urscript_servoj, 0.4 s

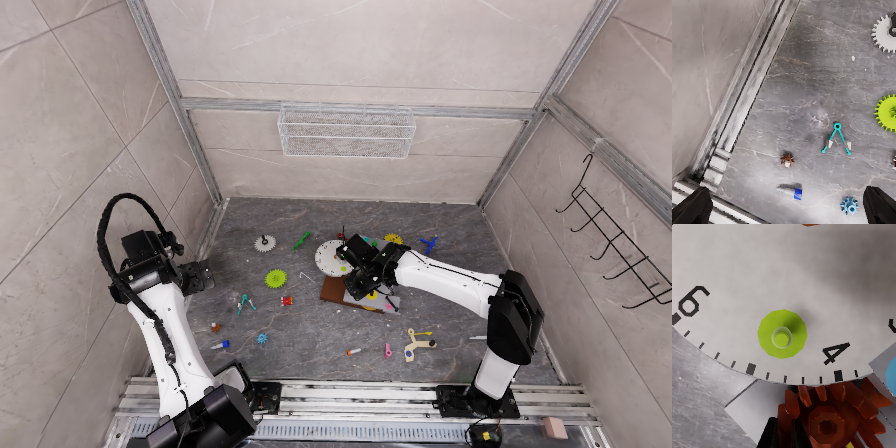R joints 52 104 81 -49 5 12, 269 7 119, 26 19 -95, 61 -79 1, 9. L joints 37 60 66 -68 5 11, 205 437 238, 45 21 -87, 40 -91 -1, 94. Camera -119 83 849, 65 -1 -76, 1 -100 3
servoj([0.8999, 1.8217, 1.4202, -0.8523, 0.0936, 0.2153]) # right
rq_move(230) # right
servoj([0.6467, 1.0404, 1.1557, -1.1808, 0.0959, 0.1932]) # left
rq_move(0) # left

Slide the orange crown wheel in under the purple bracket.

servoj([0.8438, 1.8281, 1.4079, -0.8175, 0.0625, 0.1621]) # right
rq_move(255) # right
